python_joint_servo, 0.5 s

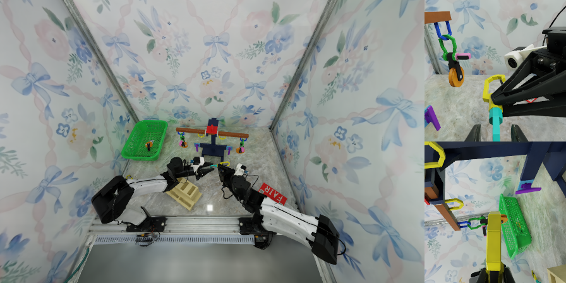R joints 54 45 23 12 24 98, 237 -95 235, 85 49 -17, -19 -2 -98, 12. L joints -43 86 36 48 36 7, 239 -49 232, 20 -98 -2, -98 -20 -9, 28. Camera -121 -56 898, 63 0 -78, 0 -100 0
right.servo_j([0.951, 0.786, 0.399, 0.218, 0.422, 1.714])
right.gripper.move(0.012)
left.servo_j([-0.742, 1.494, 0.620, 0.846, 0.620, 0.121])
left.gripper.move(0.028)

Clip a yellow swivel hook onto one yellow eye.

right.servo_j([0.951, 0.786, 0.398, 0.218, 0.423, 1.714])
right.gripper.move(0.000)
left.servo_j([-0.739, 1.503, 0.619, 0.866, 0.629, 0.111])
left.gripper.move(0.003)
